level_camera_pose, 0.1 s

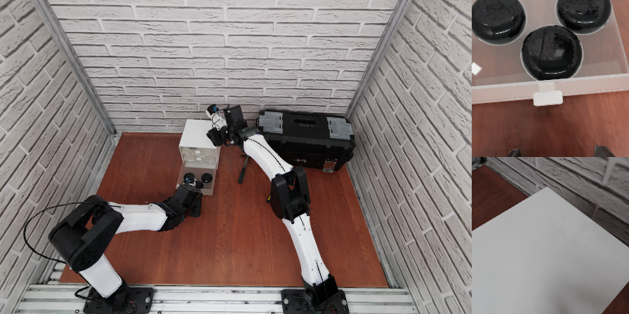R -83 697 693, -59 55 59, 72 2 69, 41. L -161 853 458, 10 74 66, 99 -1 -14, 46. Camera 884, 1 78 63, 100 -1 0
R479674423441555559572502569041 L460713364510574566599499486046

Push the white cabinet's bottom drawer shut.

R478673427439550561571500571040 L459711367506568573600499493045
